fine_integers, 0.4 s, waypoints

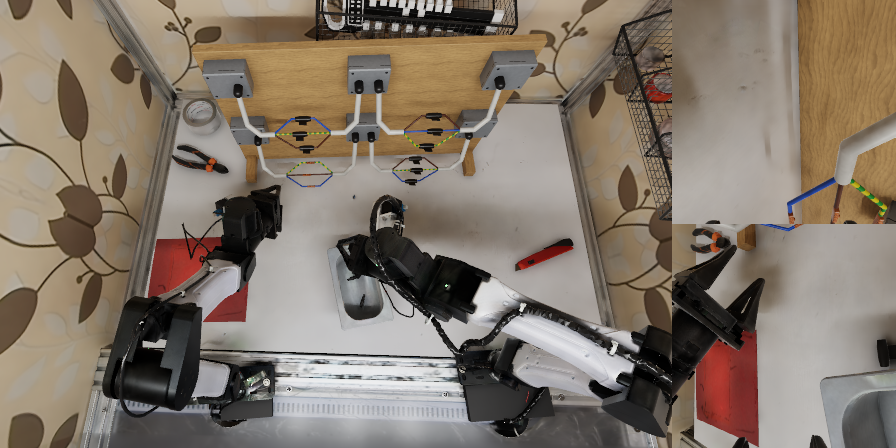R 248 25 193, 50 56 -66, -9 -73 -68, 27. L 407 182 86, 78 -33 -54, 55 -8 83, 52. Camera 66 55 886, 32 -1 -95, -6 -100 -1
24845,2546,19332,-23396,3547,-5887,2660,40699,18186,8575,17424,13440,5933,5220

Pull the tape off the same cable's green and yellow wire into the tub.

32675,5295,23844,-19834,9841,-6143,2700,37908,16899,11682,18260,7710,7692,5201
